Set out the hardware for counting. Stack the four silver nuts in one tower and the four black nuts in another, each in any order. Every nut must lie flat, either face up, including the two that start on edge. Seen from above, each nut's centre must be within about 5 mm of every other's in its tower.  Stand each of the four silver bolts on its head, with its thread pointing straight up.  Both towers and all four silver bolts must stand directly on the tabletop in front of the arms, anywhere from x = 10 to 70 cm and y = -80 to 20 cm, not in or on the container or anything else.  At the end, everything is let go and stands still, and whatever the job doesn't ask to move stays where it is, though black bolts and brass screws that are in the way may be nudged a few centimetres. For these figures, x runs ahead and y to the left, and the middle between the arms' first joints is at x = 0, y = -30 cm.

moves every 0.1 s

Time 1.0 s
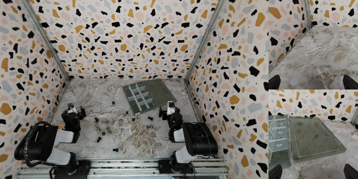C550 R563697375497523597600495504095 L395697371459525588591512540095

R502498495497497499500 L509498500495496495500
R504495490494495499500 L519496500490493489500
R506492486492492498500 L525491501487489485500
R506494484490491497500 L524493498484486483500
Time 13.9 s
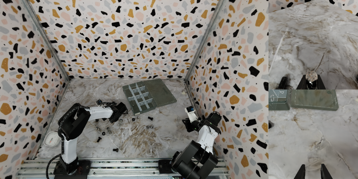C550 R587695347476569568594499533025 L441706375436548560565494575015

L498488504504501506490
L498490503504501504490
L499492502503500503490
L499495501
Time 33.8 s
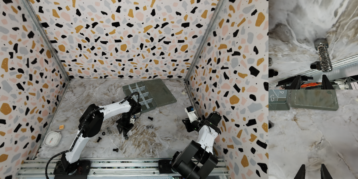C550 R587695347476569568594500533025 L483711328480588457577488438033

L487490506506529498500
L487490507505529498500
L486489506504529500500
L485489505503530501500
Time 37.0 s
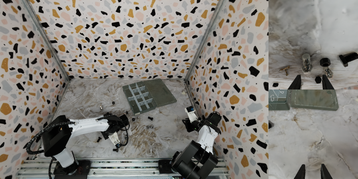C550 R587695347476569568594500533025 L461712334476594526420496440033

L504493508505500497500
L503494506503500498500
L501497504
L501499502
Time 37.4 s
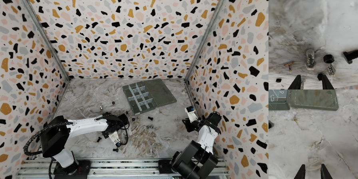C550 R587695347476569568594500533025 L461711335478593529420499440033

hold
hold
hold
hold
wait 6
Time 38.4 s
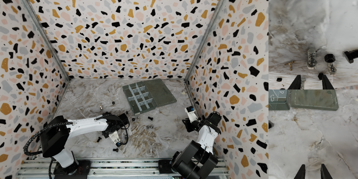C550 R587695347476569568594500533025 L462710336478593529420500440033

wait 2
L499510500
L498518501
L498523501
L495527500
L495523500
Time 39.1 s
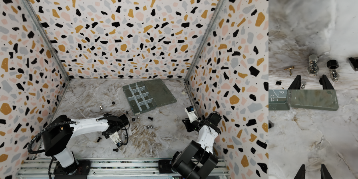C550 R587695347476569568594500533025 L462715337479593529420501440033

L496519501499501501500
L496517500
L495517499
L494518499
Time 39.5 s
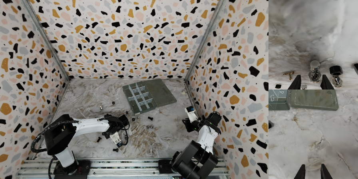C550 R587695347476569568594500533025 L462718337480593530420502441033

L493518499
L493516498
L494513497
L495510497
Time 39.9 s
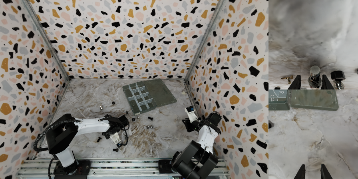C550 R587695347476569568594500533025 L462720338480593530420502441033

L494509497
L494509496
L493509496
L494508497
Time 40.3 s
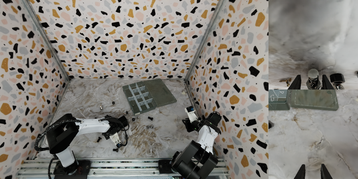C550 R587695347476569568594500533025 L461721337479593529419500441033

L496504498
hold
hold
hold
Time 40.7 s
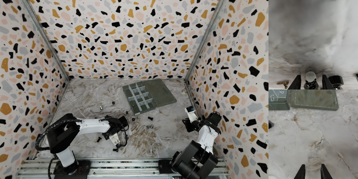C550 R587695347476569568594500533025 L460722337478593529419500441033

L500500500500500500467
L500500500500500499467
L500500500500500500487
L500500500500500500486
L500500499500500500487
L500493499497498494490
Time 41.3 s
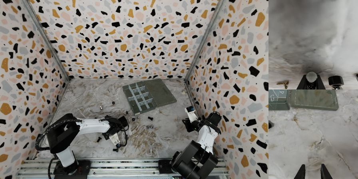C550 R587695347476569568594500533025 L460722337478593529419500441015

L501486499493497489490
L501483499490495484490
L504482497488495481490
L507483496487495479490
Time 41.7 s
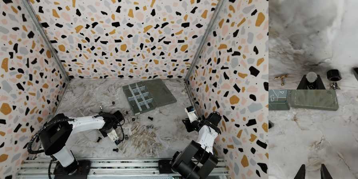C550 R587695347476569568594500533025 L459719338488597521424504436015

L509484494486495478490
L511484494486495477490
L513483494486496476490
L516483495487496476490
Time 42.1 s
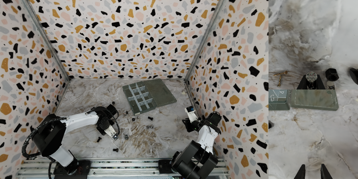C550 R587695347476569568594500533025 L459717338508600505432509427015

L517482495487496475490
L519481496487495474490
L520479497487495474490
L521478497487495473490
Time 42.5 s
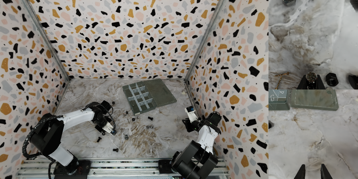C550 R587695347476569568594500533025 L460715338527596494441512420015

L523478497488495473490
L523478498487495472490
L523478498487495472490
L523480498486495472490
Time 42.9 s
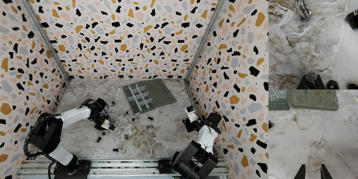C550 R587695347476569568594500533025 L463711338548587486450513414015

L523481498486495472490
L524482499486495472490
L523481499486495471490
L523480499486494471490
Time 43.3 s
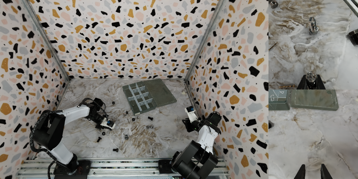C550 R587695347476569568594500533025 L466709338563575480458512410015

L522479500485493471490
L522477501485493470490
L521476502485493470490
L517478501489495476490
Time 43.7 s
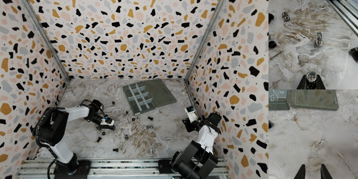C550 R587695347476569568594500533025 L470708338579557477467507406015

L514480502493497482490
L511482502496499487490
L509484501497500490490
L507487500497500491490
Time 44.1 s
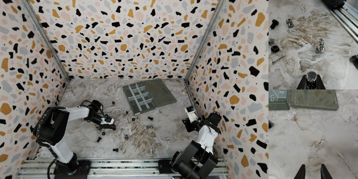C550 R587695347476569568594500533025 L471706339584549477470506405015

L507487500498500492490
L506489500498500493490
L505491500499500495490
L503494500499500496490
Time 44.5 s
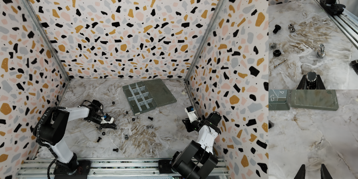C550 R587695347476569568594500533025 L473703339587544476471505404015

L502497500
hold
hold
hold
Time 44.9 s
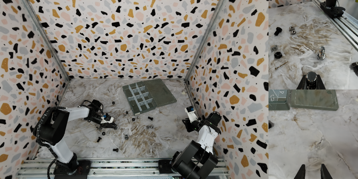C550 R587695347476569568594500533025 L473703339588542476471506404015

hold
L510508502498499497490
L519513504496498494490
L524517505494498492490
L520510506497498493490
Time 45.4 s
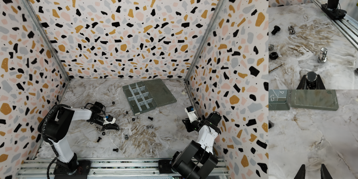C550 R587695347476569568594500533025 L477708339590537475473500404015

L516507509499498492490
L512505509501498493490
L511509506500499493490
L510508503500499495490
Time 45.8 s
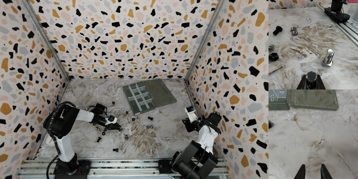C550 R587695347476569568594500533025 L480711340592531477476499403015

L509506504501499495490
L509504504502500495490
L508504504502500496490
L508505503502500496490
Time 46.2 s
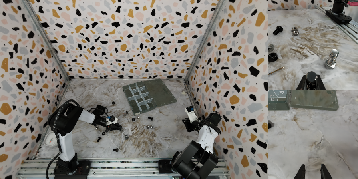C550 R587695347476569568594500533025 L482713341593528477477498403015

L507504502502500497490
L506502502502500497490
L504500502503500498490
L503499501
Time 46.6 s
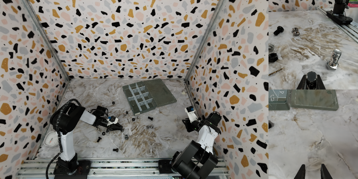C550 R587695347476569568594500533025 L483714341594526478478498403015

L503500501
L503500500
L503500500
hold
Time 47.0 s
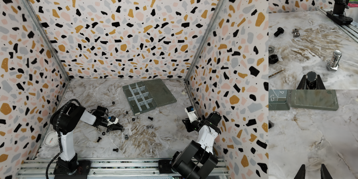C550 R587695347476569568594500533025 L483714341594525478477500403015

hold
hold
hold
hold
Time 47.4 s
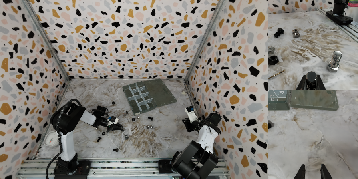C550 R587695347476569568594500533025 L484714341594525478477501403015

L499501500499500501519
L499501500500500501519
L499501500499500501516
hold
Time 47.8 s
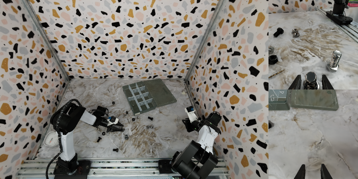C550 R587695347476569568594500533025 L484714341594525478477500403032

hold
hold
L500491502504501506500
L500481503507502513500
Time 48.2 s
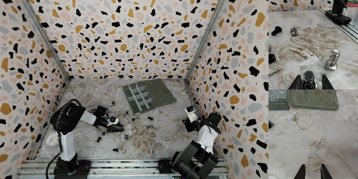C550 R587695347476569568594500533025 L483714341593527476476498403032

L495477503510502519500
L489479500512503524500
L479493495510502528500
L473504492508502531500
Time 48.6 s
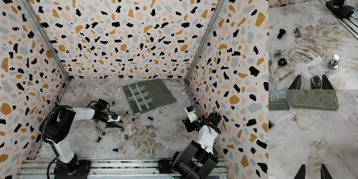C550 R587695347476569568594500533025 L483705343588543478473507404032

L470508491508503532500
L470507493510504532500
L469506494511504532500
L468506495512504531500
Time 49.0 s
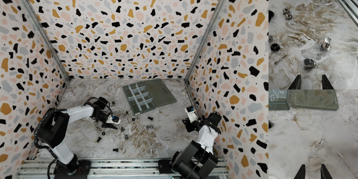C550 R587695347476569568594500533025 L475707341570569480466507406032

L467506497512503531500
L467505499513503531500
L467504501513503531500
L466502503514503531500
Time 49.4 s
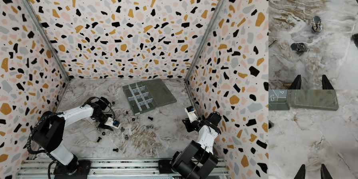C550 R587695347476569568594500533025 L468709339548587485460506409032

L466502504514503530500
L465501504515502530500
L465500505515502530500
L465498506515502530500
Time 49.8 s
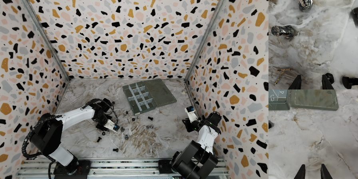C550 R587695347476569568594500533025 L462710338527596492454506412032

L464497506515502530500
L464496507516501530500
L472494508513499523500
L473494508513499521500
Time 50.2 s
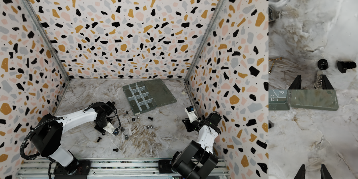C550 R587695347476569568594500533025 L455712338500600503447503415032

L473494507512498520500
L474494506512499520500
L478495505509498516500
L478495504508498514500
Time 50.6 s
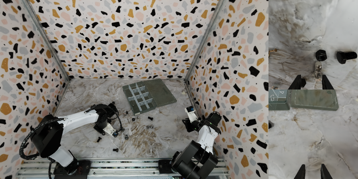C550 R587695347476569568594500533025 L451711339488599511445502416032

L478496503508498514500
L478497501508499516500
L477498500508499517500
L477499500507499516500
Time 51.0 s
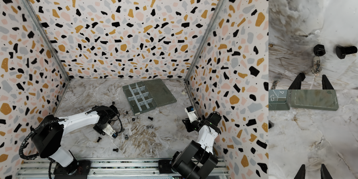C550 R587695347476569568594500533025 L449711339480597516444502417032

L479499501506498513500
L482499501505498510500
L485500500504498508500
L487500500503498507500
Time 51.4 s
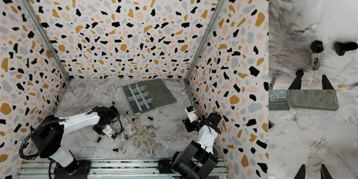C550 R587695347476569568594500533025 L447711339476595518444501417032

L488499500503498507500
L488499501503498506500
L489499500502498506500
L492499500501499504500
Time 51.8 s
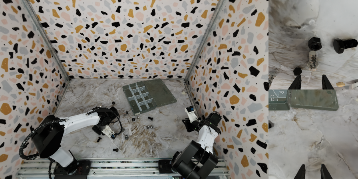C550 R587695347476569568594500533025 L445711339471594519445500417032

L495499500
L498500500
hold
hold
